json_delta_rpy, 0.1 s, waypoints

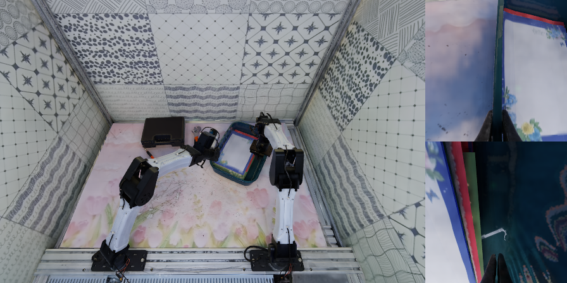R 453 -294 43, -3 2 -100, -46 -89 0, 5. L 476 -74 62, 56 -42 -71, -41 -89 20, 8. Camera -110 -59 890, 62 0 -78, 0 -100 0

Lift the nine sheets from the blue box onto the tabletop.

{"right": {"position": {"x": 6.7, "y": 14.0, "z": 23.1}, "rotation": {"roll": 6.6, "pitch": -5.5, "yaw": 0.0}, "grip": 0.16}, "left": {"rotation": {"roll": -0.2, "pitch": -0.3, "yaw": -0.4}, "grip": 0.04}}
